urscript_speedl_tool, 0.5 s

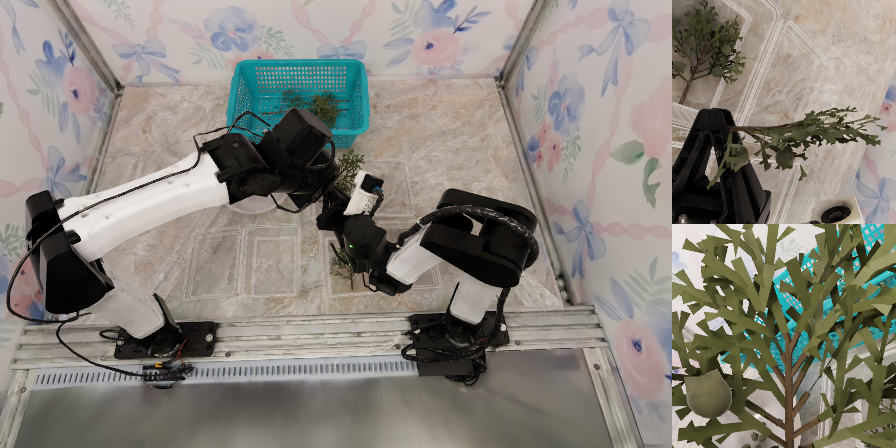R -11 702 447, -37 9 93, 74 63 23, 7. L -9 614 419, 46 75 47, 65 -65 39, 25. Camera 838, 0 89 46, 100 0 0

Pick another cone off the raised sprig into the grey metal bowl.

speedl(in_tool([0.000, 0.000, 0.000, 0.00, 0.00, 0.00]), a=5) # right
rq_move(255) # right
speedl(in_tool([0.000, 0.000, 0.039, 0.01, -0.01, 0.01]), a=5) # left
rq_move(189) # left
